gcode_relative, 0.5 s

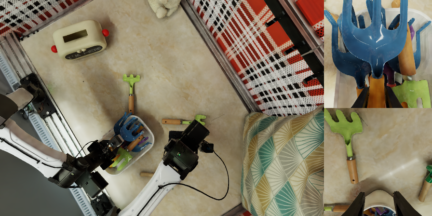R 409 -173 122, 4 1 -100, -57 -82 -3, 40. L 194 -55 77, 58 7 -81, 12 -99 0, 21. Camera 401 -72 892, 3 5 -100, 85 -52 0

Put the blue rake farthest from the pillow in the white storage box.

T1 G91 G1 X0.0 Y0.0 Z0.0 A0.0 B0.0 C0.0 S40.8
T2 G91 G1 X5.1 Y-1.6 Z9.2 A-0.5 B-2.8 C0.1 S0.0
